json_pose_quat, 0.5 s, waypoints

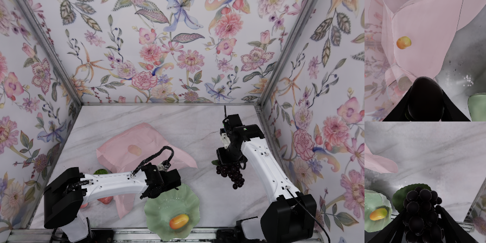R 255 -255 170, 15 1 -99, 18 -98 1, 60. L 216 98 94, 54 36 -76, -49 -60 -63, 43. Camera -127 -62 884, 64 -1 -77, 0 -100 1
{"right": {"position": [0.255, -0.255, 0.170], "rotation": [0.000, -0.993, -0.092, -0.076], "gripper": 0.060}, "left": {"position": [0.216, 0.098, 0.094], "rotation": [0.284, -0.873, 0.343, -0.198], "gripper": 0.043}}

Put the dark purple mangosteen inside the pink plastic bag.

{"right": {"rotation": [0.000, -0.993, -0.092, -0.075], "gripper": 0.031}, "left": {"position": [0.253, 0.122, 0.061], "rotation": [0.288, -0.896, 0.235, -0.245], "gripper": 0.037}}
